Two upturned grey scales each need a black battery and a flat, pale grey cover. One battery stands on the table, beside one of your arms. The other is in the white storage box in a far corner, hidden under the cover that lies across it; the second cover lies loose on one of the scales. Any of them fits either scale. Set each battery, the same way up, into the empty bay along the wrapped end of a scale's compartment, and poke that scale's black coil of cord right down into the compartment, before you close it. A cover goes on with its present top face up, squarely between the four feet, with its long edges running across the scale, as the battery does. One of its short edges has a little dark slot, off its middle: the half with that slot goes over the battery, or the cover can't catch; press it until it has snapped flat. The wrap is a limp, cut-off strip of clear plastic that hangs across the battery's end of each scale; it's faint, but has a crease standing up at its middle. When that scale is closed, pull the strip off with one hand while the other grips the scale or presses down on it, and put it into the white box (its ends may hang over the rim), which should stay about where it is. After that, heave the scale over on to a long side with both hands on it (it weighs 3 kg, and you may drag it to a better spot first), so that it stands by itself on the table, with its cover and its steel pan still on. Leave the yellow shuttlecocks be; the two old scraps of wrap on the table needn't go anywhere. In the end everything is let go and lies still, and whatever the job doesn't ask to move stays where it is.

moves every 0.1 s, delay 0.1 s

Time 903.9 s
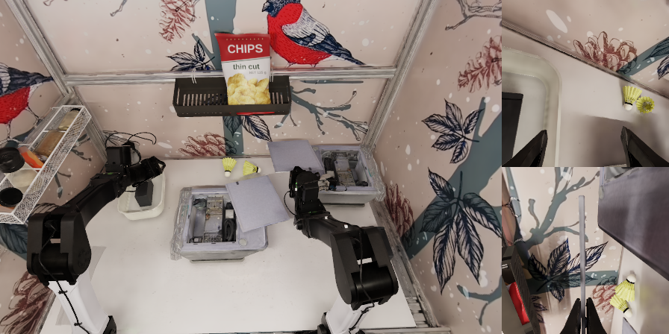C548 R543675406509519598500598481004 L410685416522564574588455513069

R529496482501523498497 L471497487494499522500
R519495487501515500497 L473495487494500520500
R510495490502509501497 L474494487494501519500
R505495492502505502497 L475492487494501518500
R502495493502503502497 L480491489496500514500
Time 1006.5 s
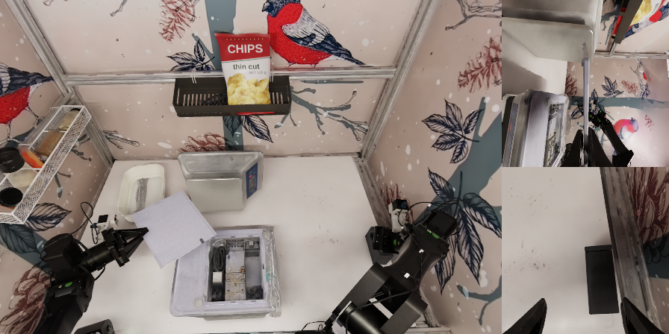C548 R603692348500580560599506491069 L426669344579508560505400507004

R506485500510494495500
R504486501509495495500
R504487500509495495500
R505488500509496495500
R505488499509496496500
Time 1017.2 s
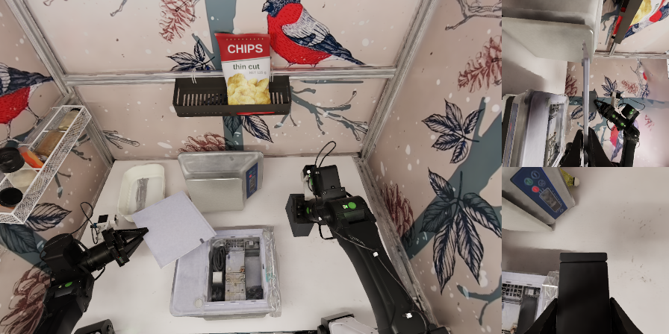C548 R536664356480580557598515513045 L426669344579508560505400507004

R487496479503512498490
R492499483503511498490
R493502484503512498490
R494505484503514498490
R489507481504514498490
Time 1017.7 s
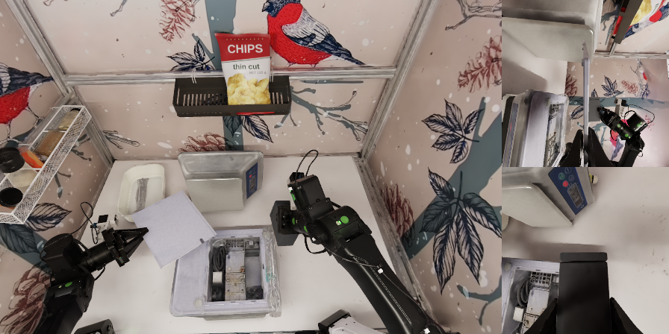C548 R523661346476577559597520514045 L426669344579508560505400507004

R494507487504513498490
R496510490504515497490
R495512493504516496490
R492515492504516494490
R494514495504515495490
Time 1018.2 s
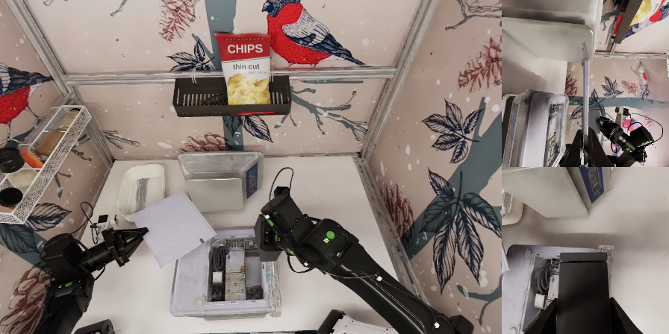C548 R510662335471577556596525516045 L426669344579508560505400507004

R499515500505516494490
R505514502507516493490
R506513503508515493490
R507512504509514493490
R509511507509514492490
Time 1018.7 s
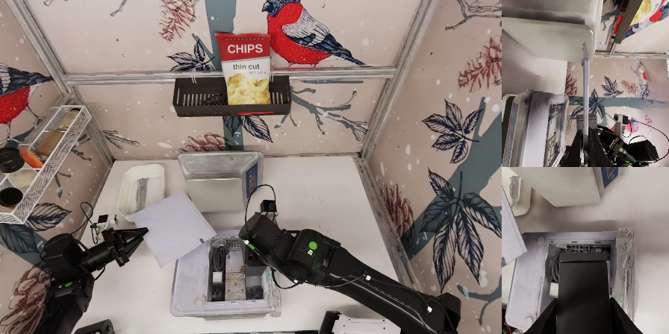C548 R503666329470578554595528513045 L426669344579508560505400507004

R510509510510513492490
R511508511510513492490
R512507512510512492490
R512508512511512492490
R512508512511512491490
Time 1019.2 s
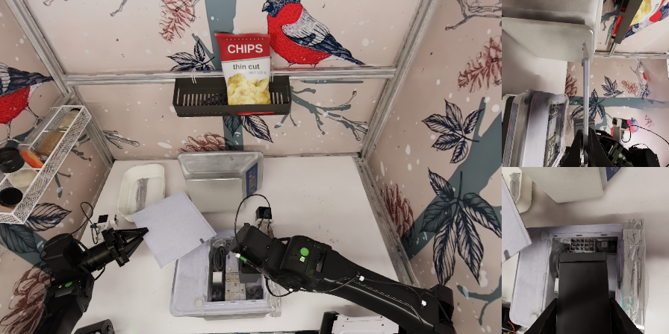C548 R500667325470579554595529511045 L426669344579508560505400507004

R513507513511511491490
R514505515511511492490
R517504517511511492490
R517503518511511492490
R517504518511511491490
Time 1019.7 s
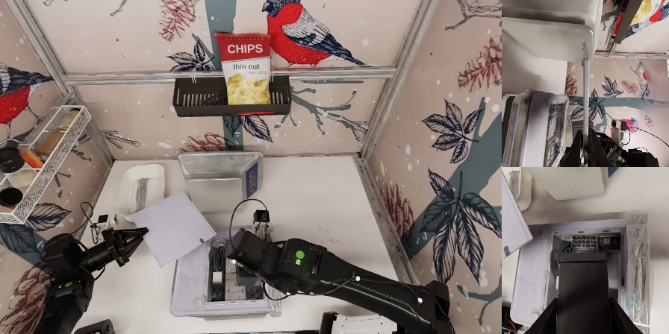C548 R499668324470579554595528511045 L426669344579508560505400507004

R517504518511511491490
R516502517511510492490
R514499515511508493490
R512495514510507495490
R510493513509506496490
